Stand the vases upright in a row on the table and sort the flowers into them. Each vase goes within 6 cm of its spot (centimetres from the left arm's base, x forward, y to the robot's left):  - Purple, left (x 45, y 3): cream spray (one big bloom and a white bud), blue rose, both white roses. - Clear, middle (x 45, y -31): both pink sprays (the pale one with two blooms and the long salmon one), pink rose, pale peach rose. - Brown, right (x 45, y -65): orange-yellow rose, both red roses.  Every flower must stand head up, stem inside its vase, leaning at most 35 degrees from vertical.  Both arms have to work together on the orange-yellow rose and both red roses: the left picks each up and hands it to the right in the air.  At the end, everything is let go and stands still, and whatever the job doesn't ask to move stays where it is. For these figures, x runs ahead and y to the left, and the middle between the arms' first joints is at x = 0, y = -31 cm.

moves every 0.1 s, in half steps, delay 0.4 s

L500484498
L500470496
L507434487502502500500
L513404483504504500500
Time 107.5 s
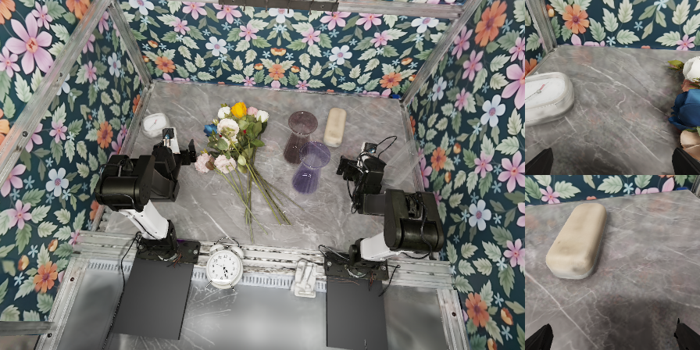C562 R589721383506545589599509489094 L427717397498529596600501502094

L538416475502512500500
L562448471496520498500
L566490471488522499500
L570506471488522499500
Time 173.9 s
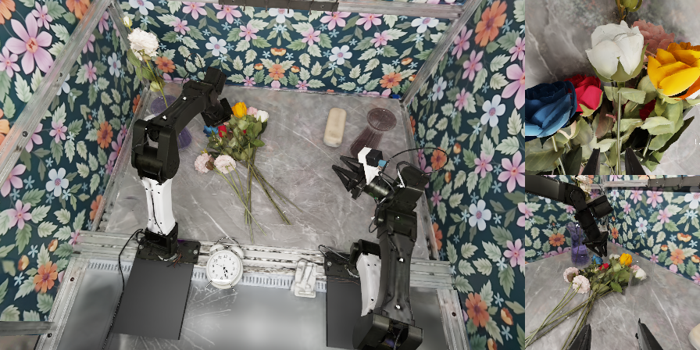C562 R556669349426510566567501575036 L468712416518594530588471539021

L514520475484504501500
L514520475484502501500
L514520475486502501500
L512516475486502503500
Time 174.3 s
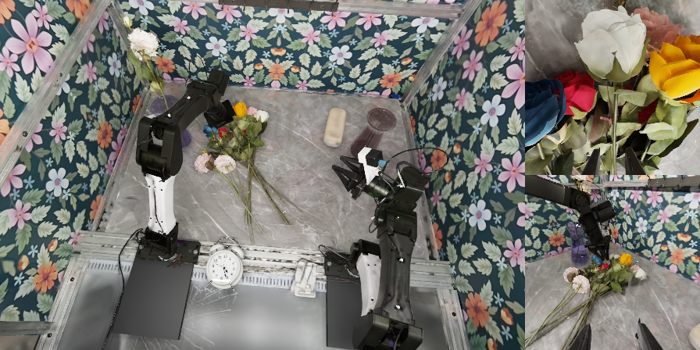C562 R556669349426510566567501575036 L470715416520594527587471540021

L510510477488504503500
L508510475488504503500
L508506477488502503500
L508506477488502503500
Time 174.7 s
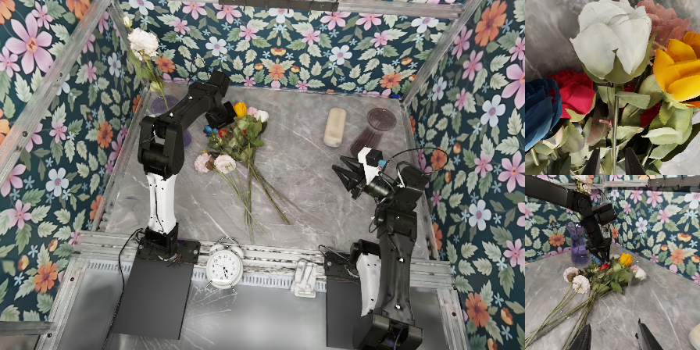C562 R556669349426510566567501575036 L471717416520595525587471540021

L508506477488504503500
L504506476490504503500
L500504478490502503500
L497502484494500502500
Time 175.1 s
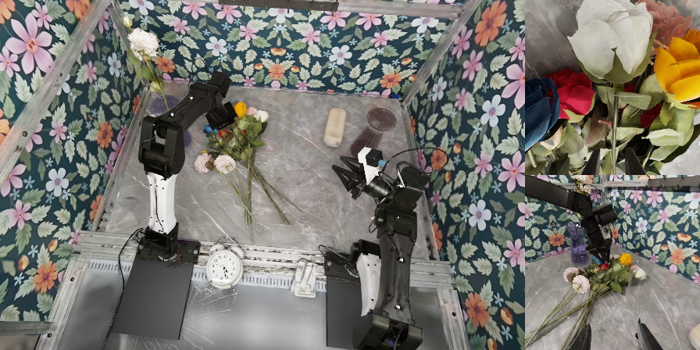C562 R556669349426510566567501575036 L472718416520595525587471540021

L497500490
hold
hold
hold
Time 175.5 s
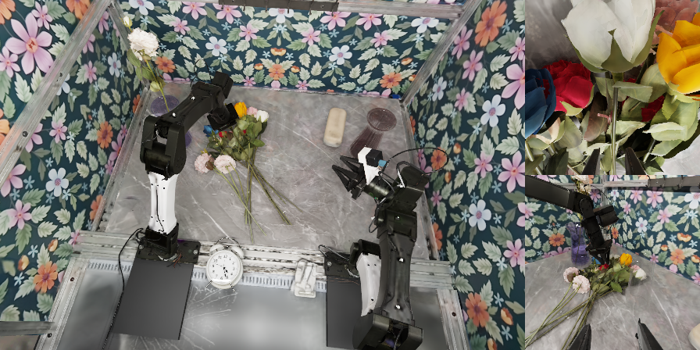C562 R556669349426510566567501575036 L472718413519596520588474540021

hold
L497500510500502498500
L495500518
L491508537498506498500
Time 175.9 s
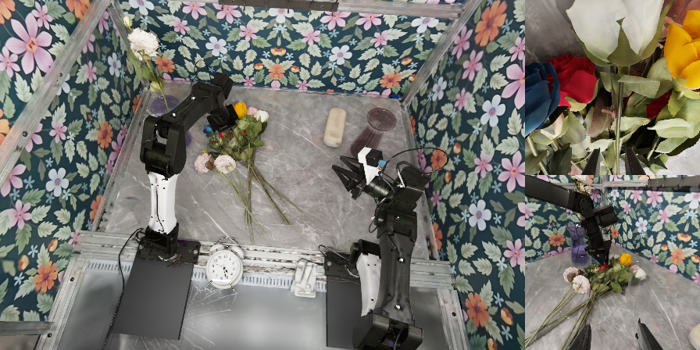C562 R556669349426510566567501575036 L473718413519596520588474540021

L487520549496510498500
L485538543496510498500
L486550529494506500500
L493542511496506500500
L501530510
L501516510
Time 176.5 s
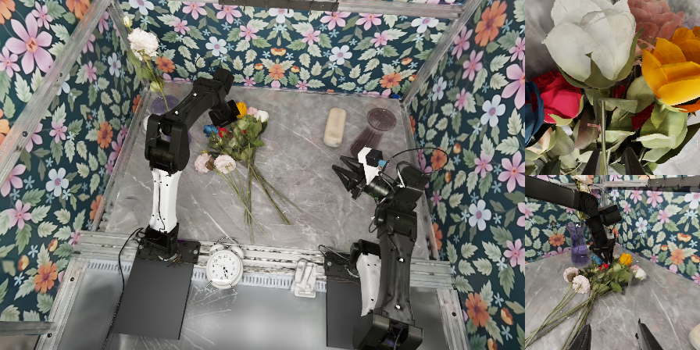C562 R556669349426510566567501575036 L473719420521596520588473538021

L499512510
L496512506
L496512504
L496512504500502500479
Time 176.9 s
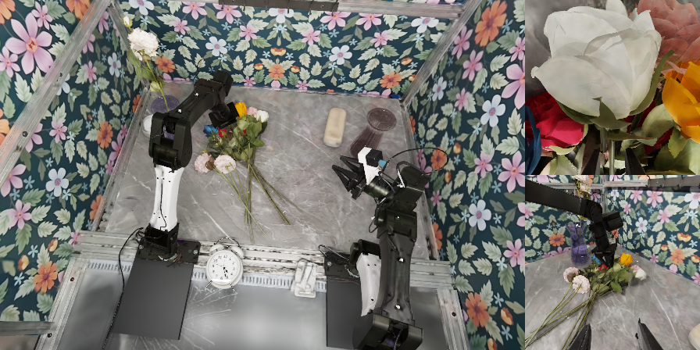C562 R556669349426510566567501575036 L472724421521596517589474537021

L496514504500502500479
L496512502498502500494
L496512502
L494512502
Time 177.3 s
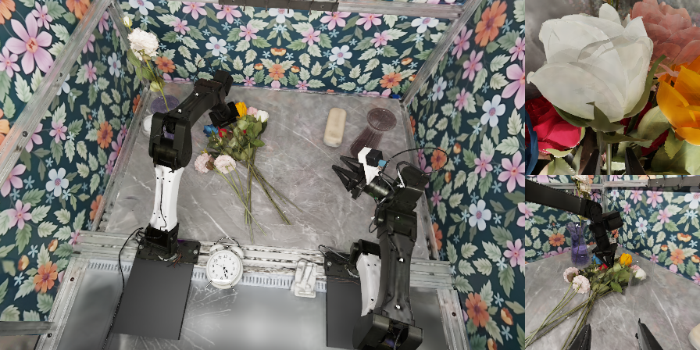C562 R556669349426510566567501575036 L473724421521596518589474537007

L494510502
L492496501
L490484499
L481450493502498502500
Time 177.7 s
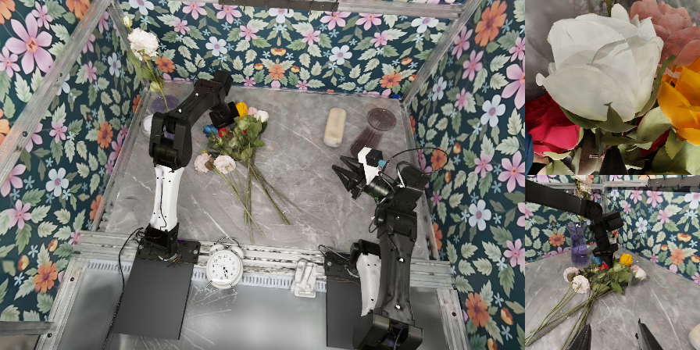C562 R556669349426510566567501575036 L473724421522596517589473536001

L473416490504496504500
L465374484517494507500
L461330485529490510500
L469346486529492508500
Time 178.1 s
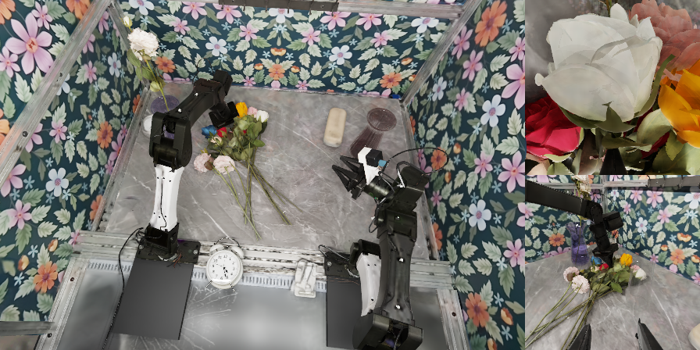C562 R556669349426510566567501575036 L472724421522596517589473536000

L465336484533490510500
L461344481533488514500
L463364481529488514500
L469370484529488510500
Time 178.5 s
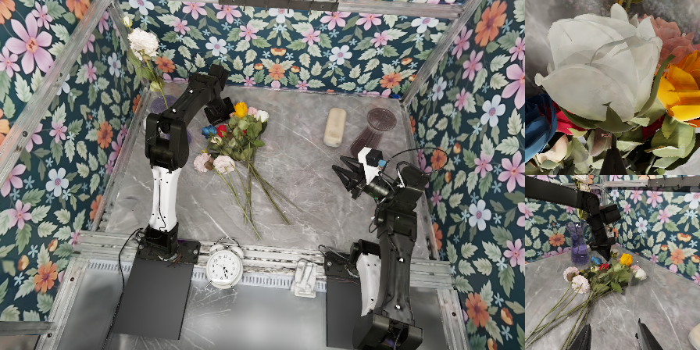C562 R556669349426510566567501575036 L468711420519595523590473536000

L479396489525492506500
L487422491518492503500
L491440491514494501500
L493442490512494499500
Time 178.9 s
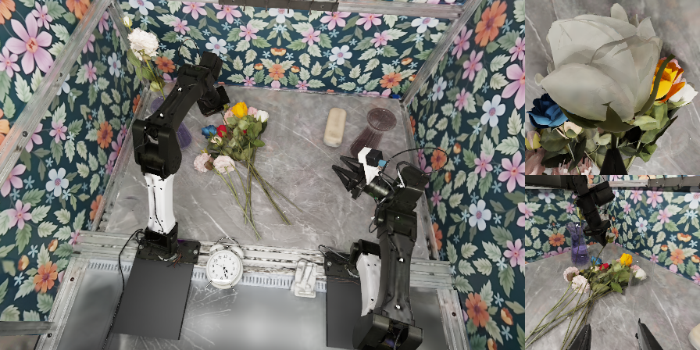C562 R556669349426510566567501575036 L464697419513593534590475536000

L495442490512496499500
L497442490512496499500
L497444492512496499500
L498456496510496497500
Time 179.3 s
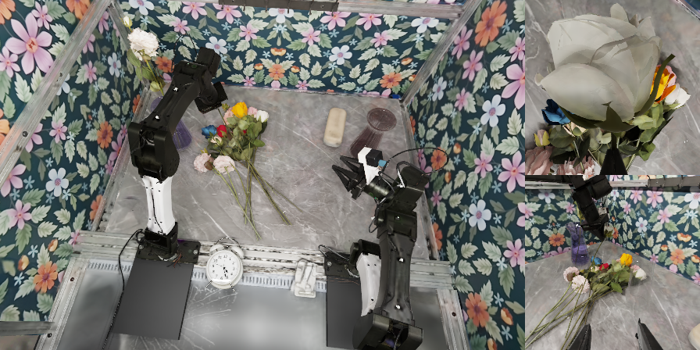C562 R556669349426510566567501575036 L462694419511593536590476536000

L500478500506498500500
hold
L502512502
L504512502
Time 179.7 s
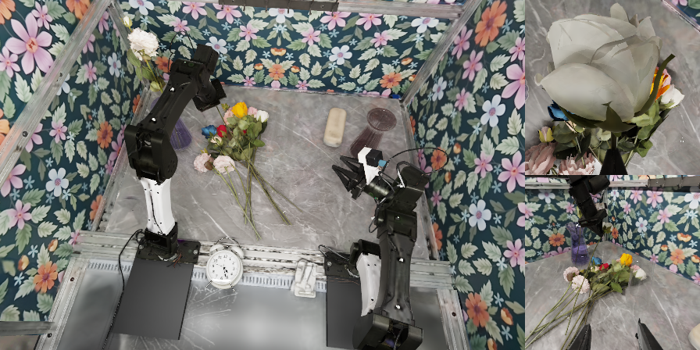C562 R556669349426510566567501575036 L461687418510591541589473536000

L504512502
L504512502
L502512502
L502512502
